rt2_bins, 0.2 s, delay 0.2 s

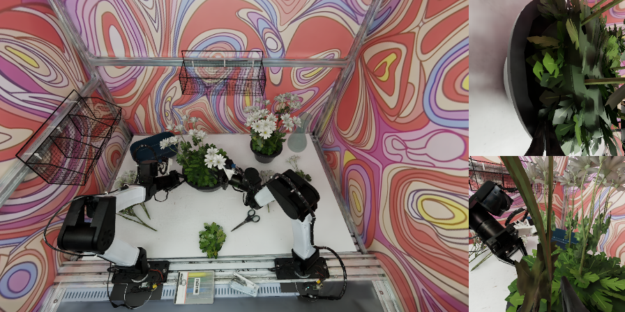R 354 42 165, 43 90 8, 90 -43 5, 17. L 364 175 90, 55 -64 -54, -5 -67 74, 4. Camera -145 -34 857, 64 -2 -77, -2 -100 1

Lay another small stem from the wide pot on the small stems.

0 128 128 128 128 128 128 213 128 128 128 128 128 128 246
